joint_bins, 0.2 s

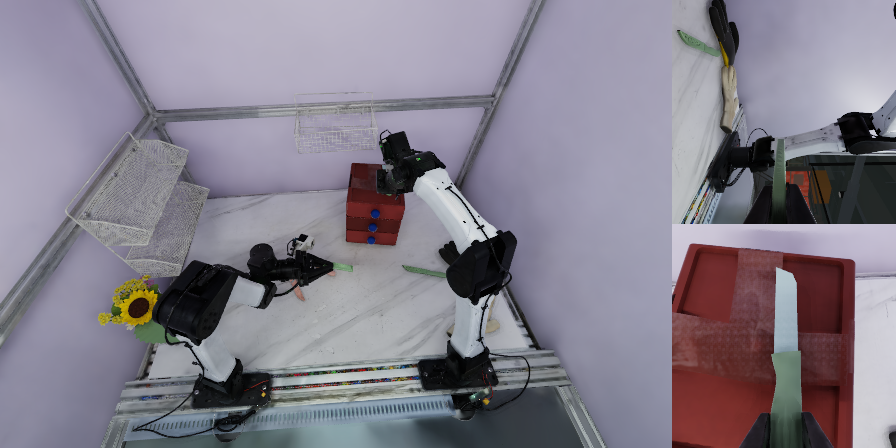R joints 20 112 119 -60 14 17, 483 -175 272, 64 -3 -77, -5 -100 0, 17. L joints -21 102 31 70 69 -91, 262 28 178, -1 -100 1, 2 1 100, 6. Camera -126 19 847, 63 -3 -78, -7 -100 -2

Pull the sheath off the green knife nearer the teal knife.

128 128 128 128 127 128 0 128 128 128 128 128 128 0
